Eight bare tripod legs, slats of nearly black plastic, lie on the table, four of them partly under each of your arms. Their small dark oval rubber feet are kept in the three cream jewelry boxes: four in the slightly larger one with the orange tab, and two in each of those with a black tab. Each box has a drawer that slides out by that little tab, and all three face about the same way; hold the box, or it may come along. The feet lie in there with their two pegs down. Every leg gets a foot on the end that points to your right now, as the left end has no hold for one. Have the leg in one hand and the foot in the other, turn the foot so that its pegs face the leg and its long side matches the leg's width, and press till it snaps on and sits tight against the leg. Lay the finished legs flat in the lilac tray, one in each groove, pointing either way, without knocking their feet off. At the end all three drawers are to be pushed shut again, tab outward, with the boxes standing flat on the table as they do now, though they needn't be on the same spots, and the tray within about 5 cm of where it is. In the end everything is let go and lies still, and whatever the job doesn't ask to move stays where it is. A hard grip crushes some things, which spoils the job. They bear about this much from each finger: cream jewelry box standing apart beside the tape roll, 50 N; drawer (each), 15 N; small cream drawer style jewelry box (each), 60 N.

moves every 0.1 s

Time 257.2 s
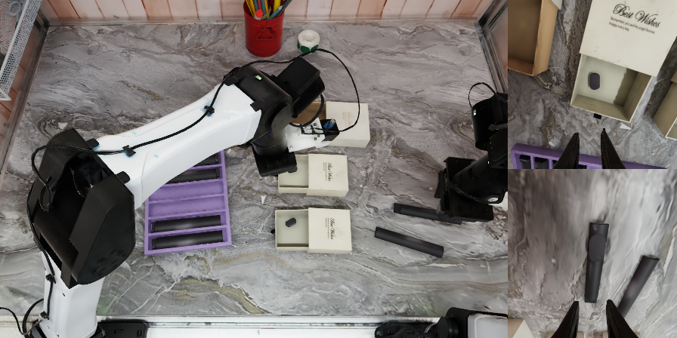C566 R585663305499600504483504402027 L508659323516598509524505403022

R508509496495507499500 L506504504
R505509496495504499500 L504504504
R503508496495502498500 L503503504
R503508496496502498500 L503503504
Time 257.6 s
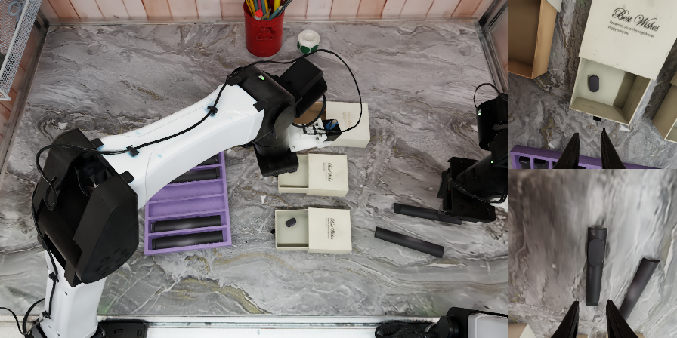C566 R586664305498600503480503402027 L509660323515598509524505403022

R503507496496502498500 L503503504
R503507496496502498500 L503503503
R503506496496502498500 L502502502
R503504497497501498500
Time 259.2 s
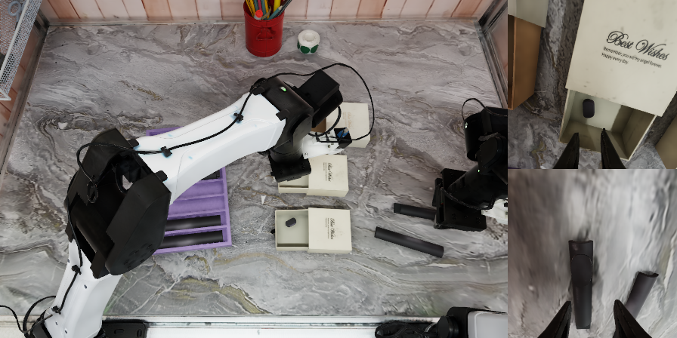C566 R587672301500600497478497403042 L514667323513599508524505403022

R499511508504499500500 L507511506
R499511508504499500500 L505508506
R499511506 L504508505
R499510505 L503508503
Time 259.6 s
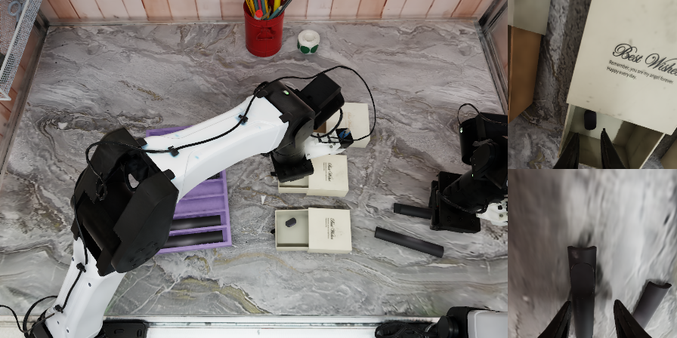C566 R587676302500600498477498403042 L516669324515598510525506403022

R499506506 L501508502
R499504506 L500507501
R499503505 L500508501
R499503504 L500509501
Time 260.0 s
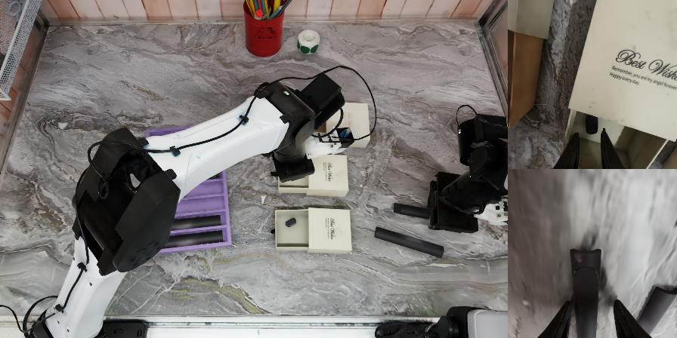C566 R587677303500600499477499403042 L517669324515598510525506403022

R498503503 L499511500
R498503503 L499512500
R498504503 L499513501
R499504503 L499514501
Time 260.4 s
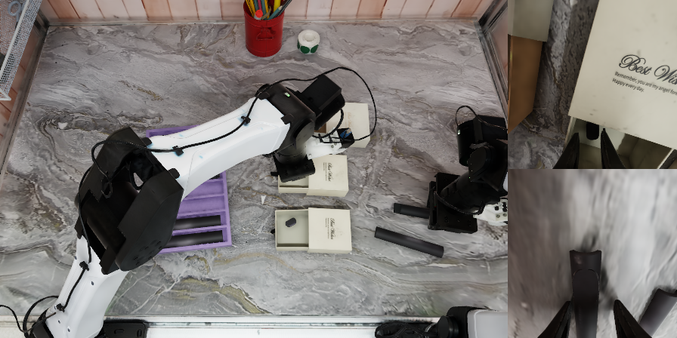C566 R587677303500600499477499403042 L517671325516598511525506403022

R498504503 L498513500
R498504503 L498511499
R498504503 L497509499
R498504503 L497508499
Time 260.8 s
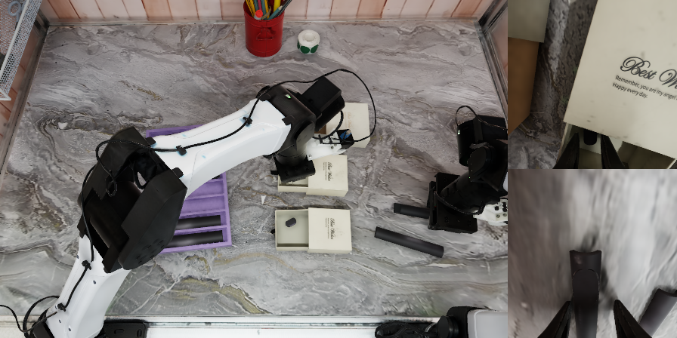C566 R587677303500600499477499403042 L517672325515598510525506403022

R498504503 L497508499
R498504503 L498505499
R498504503 L499503500
R498504503 L499502501
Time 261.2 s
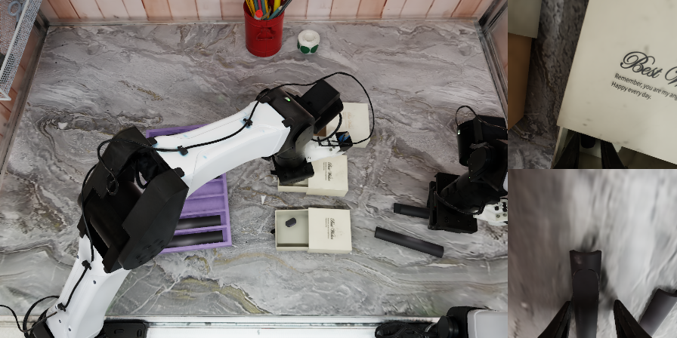C566 R587677303500600499477499403042 L517673325515598510525506403022

R498504503 L499502500
R498504503
R499504503
R498504503
R498504503
R498504503501499500460 L499501500500500500479
R498504503501499500460 L499501500500500500479
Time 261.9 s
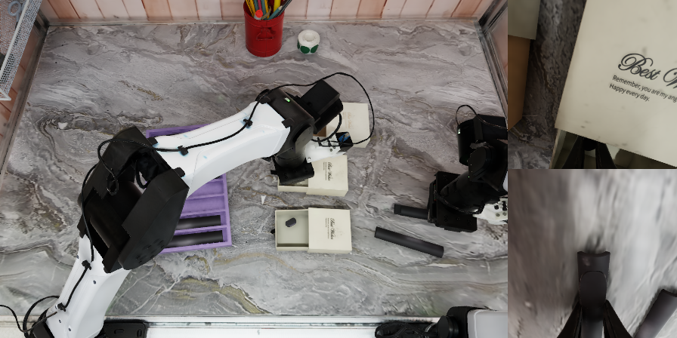C566 R587677303500600500478500403020 L517674324516598510525506403011

R498504500499499500480 L499501500500500500489
R498504500500500501481 L499501499500500500490
R498504500500500501481 L499500500500500500490
R498504500500500501481 L499500500
R498504500
R498504500
R498504500 L499499499
R498504500 L499497499
R498493500 L497482497
R498482500 L495468495
R493468500500496500490 L492451492
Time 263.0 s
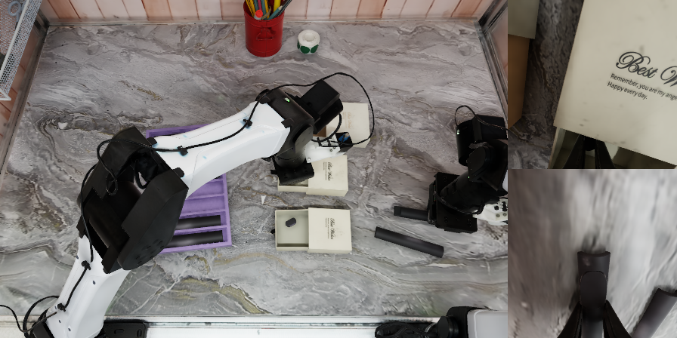C566 R587677303501600499478499402020 L517673324516598510525506403011

R488456503501492498490 L491435491
R484456505503484496490 L493431493501500498490
R484463501502480494490 L494434495502499497490
R484471496500476493490 L492450494499496497490
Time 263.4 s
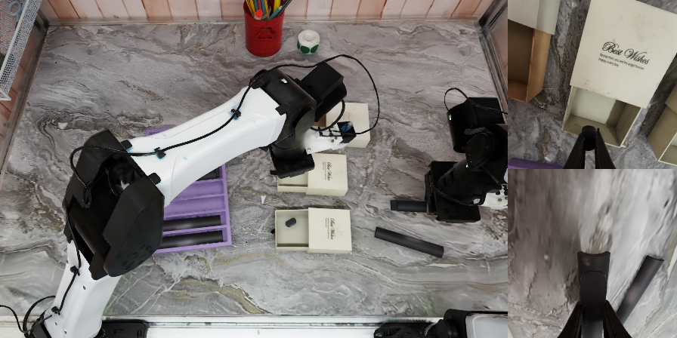C566 R582667305503600501490502401020 L515662323514599509525505403011

R483471496500474492490 L491465492496494498490
R482470500502473492490 L491471491494492497490
R481469502503473492490 L493470492493491495490
R481472502504473492490 L493469493493490494490
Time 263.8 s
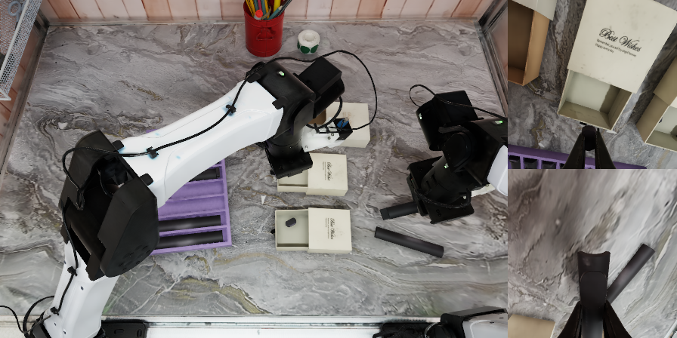C566 R572660304511599502521500402020 L512658320513599504532500405011

R481474502504473492490 L493467494493490494490
R482478502506473493490 L494466493494490493490
R483479503507473493490 L494466492494491493490
R483481504509473494490 L494467491494491492490
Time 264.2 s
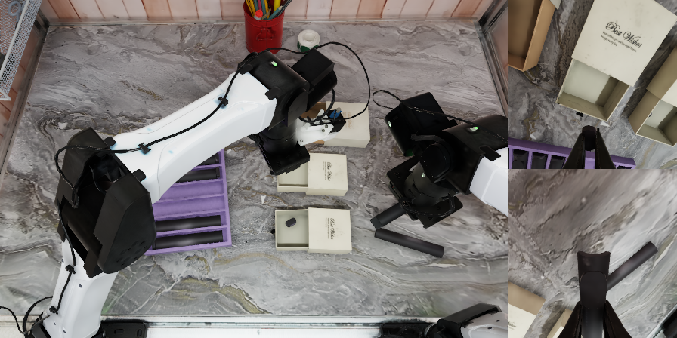C566 R564656304516598509547500412020 L511656319514599498540493409011

R483482505509473494490 L494465491494490492490
R482484506509473495490 L494465492494490491490
R481487507509473495490 L494466491494490492490
R479488507510473495490 L494467490493490492490
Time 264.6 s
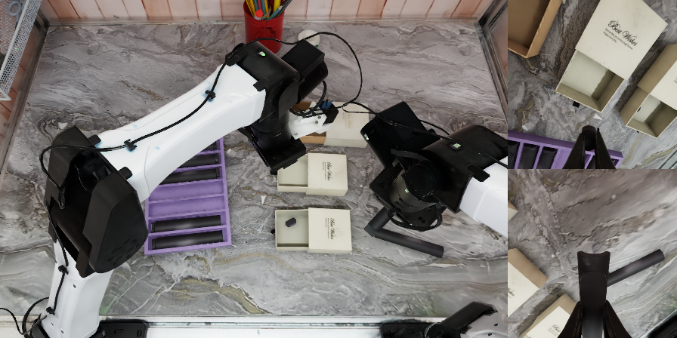C566 R557653304518597519569501428020 L509653318519598494548486414011

R479489507510472495490 L493468489493491492490
R479489507510472496490 L493468489493491492490
R478489508510472496490 L492468489493491492490
R477489508511472497490 L492469488493490492490
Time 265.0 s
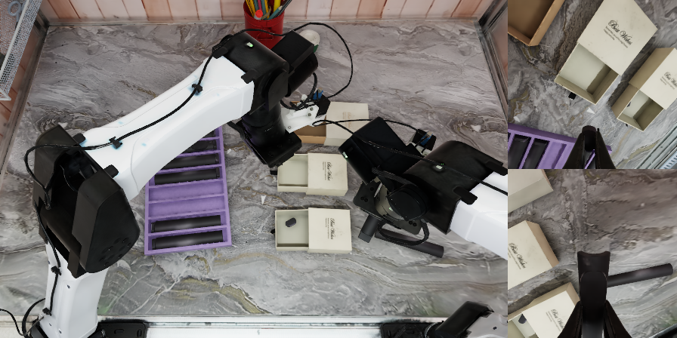C566 R550652303517595527585500447020 L508650318523597491554479419011

R476489508511472497490 L492471487493490492490
R476488508512472499490 L492471487493490492490
R474487509513472501490 L493470488493491492490
R473487509513472503490 L493470489494491491490
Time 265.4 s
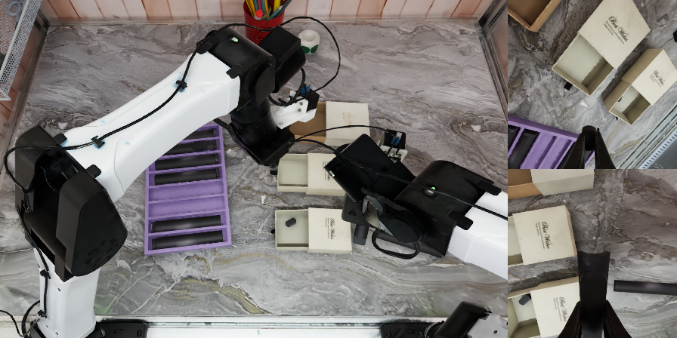C566 R541652302509592538597500475020 L506647316528595486562471427011

R471487509513472504490 L493470488494491491491
R470486510513471504490 L493471488494491490490
R468486509513471504490 L495470489495491490491
R467486509513470505490 L495470490495490490491
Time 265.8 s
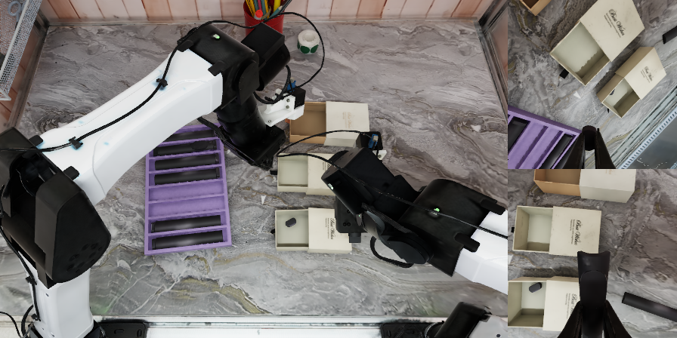C566 R534651302499588547600501501020 L503644313533593483567464435011

R465486507512470506490 L496470491496490489491
R464486506512469507490 L496471492496491489491
R463485506512468508490 L496471492496491489491
R463484505512468508490 L497471493496491489491
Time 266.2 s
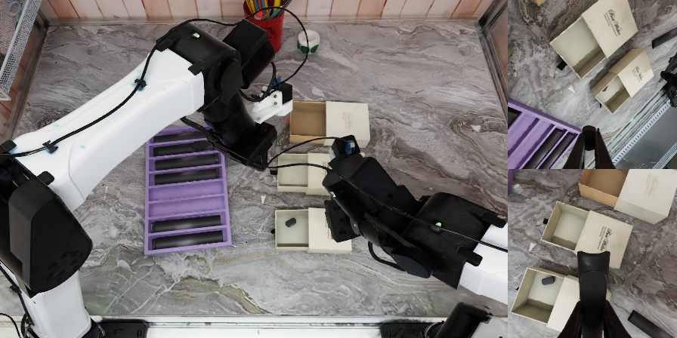C566 R527651302485585550596500528020 L501641312540590482571457444011

R462483505512468509490 L497472492496491489491
R459483505511468510490 L497471492496491489491
R458484505511468512490 L497470491497491488491
R457484504510467513490 L497470492497491488491
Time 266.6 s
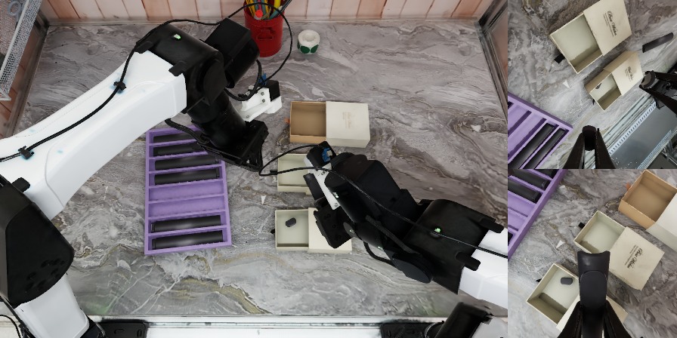C566 R520651300470582549586501551020 L499639311545587481573452452011

R458486505510468514490 L496470492497491488491
R458486504510467514490 L497470493498491488491
R458486503510467514490 L497471492498491488491
R461485502510469514490 L498472493498492488491
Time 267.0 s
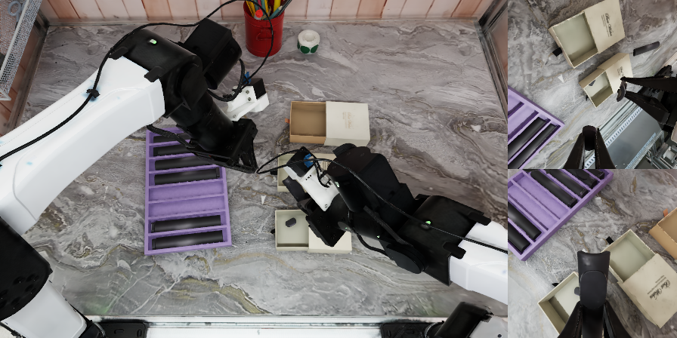C566 R512652299453578541569504572020 L497636309552583482574445461011

R463483502510471514490 L499472494499493489491
R469483502509476513490 L500475496499494490491
R474482502508481512490 L500477495500496491491
R479481502507486510490 L502481495500498492491
